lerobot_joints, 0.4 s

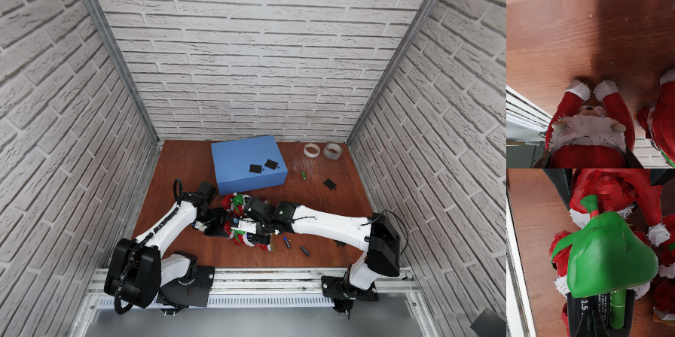R joints 68 100 77 -46 -2 -19, 143 68 117, 9 33 -94, 100 -6 8, 4. L joints -13 66 38 -55 34 -102, 160 171 92, -2 -57 -82, 100 -5 1, 48. Camera -135 83 886, 61 1 -79, 7 -100 4
{"right_j1.pos": 68.4, "right_j2.pos": 99.7, "right_j3.pos": 76.7, "right_j4.pos": -46.2, "right_j5.pos": -2.4, "right_j6.pos": -19.2, "right_grip.pos": 4, "left_j1.pos": -12.6, "left_j2.pos": 66.3, "left_j3.pos": 38.4, "left_j4.pos": -54.9, "left_j5.pos": 33.5, "left_j6.pos": -102.0, "left_grip.pos": 51}

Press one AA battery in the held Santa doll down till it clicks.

{"right_j1.pos": 68.7, "right_j2.pos": 99.3, "right_j3.pos": 73.8, "right_j4.pos": -41.3, "right_j5.pos": -3.5, "right_j6.pos": -18.3, "right_grip.pos": 4, "left_j1.pos": -12.6, "left_j2.pos": 66.3, "left_j3.pos": 38.5, "left_j4.pos": -55.0, "left_j5.pos": 33.5, "left_j6.pos": -102.0, "left_grip.pos": 46}
